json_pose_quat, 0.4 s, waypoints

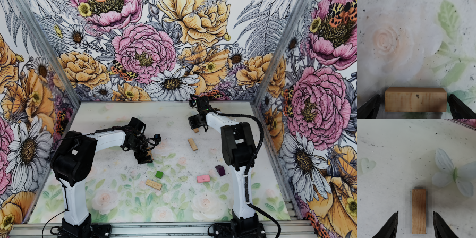R 533 -159 59, 52 22 -83, 40 -92 0, 48. L 363 89 18, 13 -38 -91, -95 -32 0, 93. Camera -139 -58 884, 65 -1 -76, -1 -100 0
{"right": {"position": [0.533, -0.159, 0.059], "rotation": [0.058, -0.935, -0.197, -0.288], "gripper": 0.048}, "left": {"position": [0.363, 0.089, 0.018], "rotation": [0.120, 0.796, -0.569, 0.169], "gripper": 0.093}}

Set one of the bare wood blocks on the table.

{"right": {"gripper": 0.047}, "left": {"gripper": 0.036}}
